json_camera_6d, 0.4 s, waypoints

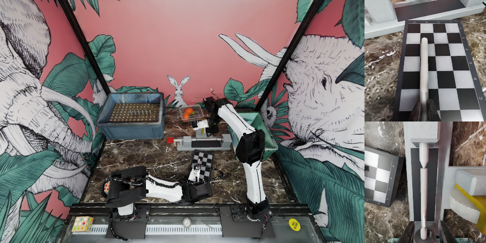R 158 71 903, -13 64 76, -1 -76 65, 30. L 70 303 814, 22 -15 96, 96 22 -19, 11. Camera 879, 0 -64 -77
{"right": {"position": [0.158, 0.071, 0.903], "rotation": [-0.992, -0.071, -0.106, -0.014, -0.763, 0.646], "gripper": 0.030}, "left": {"position": [0.070, 0.303, 0.814], "rotation": [0.184, -0.964, -0.192, 0.957, 0.221, -0.189], "gripper": 0.011}}

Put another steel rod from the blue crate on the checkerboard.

{"right": {"position": [0.158, 0.071, 0.903], "rotation": [-0.992, -0.072, -0.105, -0.013, -0.764, 0.645], "gripper": 0.031}, "left": {"position": [0.070, 0.306, 0.820], "rotation": [0.203, -0.965, -0.164, 0.958, 0.231, -0.172], "gripper": 0.009}}
